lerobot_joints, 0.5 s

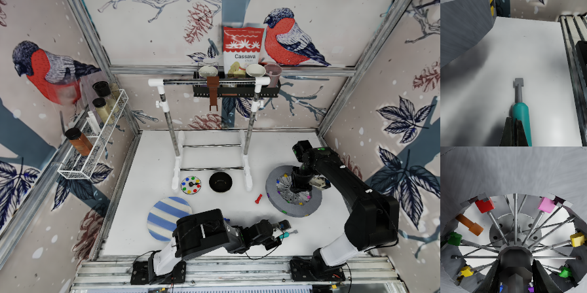R joints 10 95 78 -72 1 108, 297 -259 131, 2 1 -100, -99 16 -2, 32. L joints -75 120 51 42 1 1, 135 -189 32, 22 -86 -46, -97 -25 -1, 0. Camera -93 87 894, 63 -2 -77, -1 -100 1
{"right_j1.pos": 9.7, "right_j2.pos": 94.6, "right_j3.pos": 78.2, "right_j4.pos": -72.4, "right_j5.pos": 0.5, "right_j6.pos": 108.1, "right_grip.pos": 32, "left_j1.pos": -74.9, "left_j2.pos": 120.3, "left_j3.pos": 51.0, "left_j4.pos": 42.4, "left_j5.pos": 1.1, "left_j6.pos": 1.5, "left_grip.pos": 0}

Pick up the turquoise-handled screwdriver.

{"right_j1.pos": 9.7, "right_j2.pos": 94.6, "right_j3.pos": 78.2, "right_j4.pos": -72.4, "right_j5.pos": 0.5, "right_j6.pos": 108.1, "right_grip.pos": 0, "left_j1.pos": -77.2, "left_j2.pos": 119.7, "left_j3.pos": 51.1, "left_j4.pos": 41.4, "left_j5.pos": -0.8, "left_j6.pos": 0.4, "left_grip.pos": 0}
